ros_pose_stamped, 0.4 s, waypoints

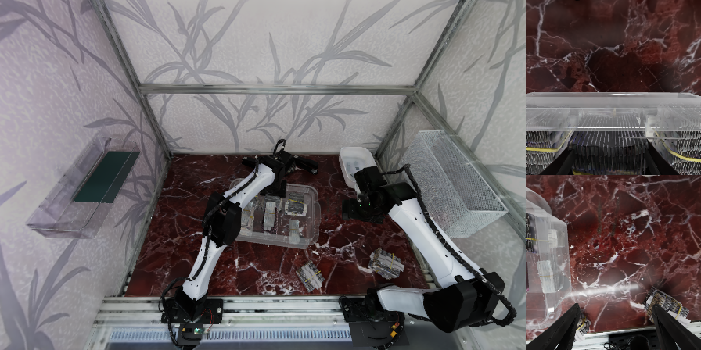R 262 -260 187, 30 -4 -95, -14 -99 0, 80. L 419 22 93, 24 -3 -97, -14 -99 0, 57. Camera -120 76 883, 63 -1 -77, -1 -100 1
right_pose: {position: {x: 0.2622, y: -0.2596, z: 0.1875}, orientation: {x: 0.986, y: -0.068, z: 0.152, w: 0.009}}
right_gripper: {position: 0.0797}
left_pose: {position: {x: 0.4187, y: 0.0222, z: 0.0934}, orientation: {x: 0.990, y: -0.067, z: 0.122, w: 0.009}}
left_gripper: {position: 0.0571}

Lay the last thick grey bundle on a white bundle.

right_pose: {position: {x: 0.2623, y: -0.2595, z: 0.1875}, orientation: {x: 0.986, y: -0.068, z: 0.152, w: 0.009}}
left_pose: {position: {x: 0.4222, y: 0.0216, z: 0.0814}, orientation: {x: 0.990, y: -0.070, z: 0.120, w: 0.010}}
left_gripper: {position: 0.0172}
